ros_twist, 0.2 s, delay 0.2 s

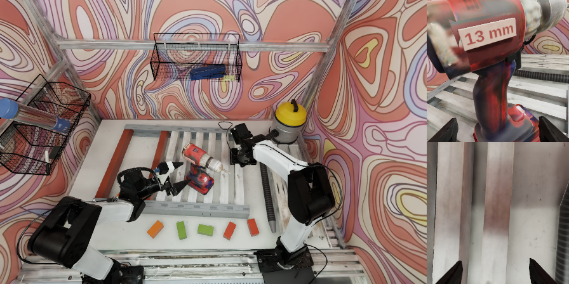R 387 -208 110, 40 -3 -92, -11 -99 -1, 63. L 303 37 185, 35 -94 -3, -93 -35 -12, 75. Camera -118 -16 872, 63 -8 -77, -12 -99 1

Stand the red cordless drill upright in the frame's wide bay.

right_twist: {linear: {x: 0.000, y: 0.000, z: 0.000}, angular: {x: 0.01, y: 0.01, z: 0.00}}
right_gripper: {position: 0.062}
left_twist: {linear: {x: 0.000, y: 0.000, z: -0.002}, angular: {x: 0.00, y: 0.00, z: 0.00}}
left_gripper: {position: 0.075}
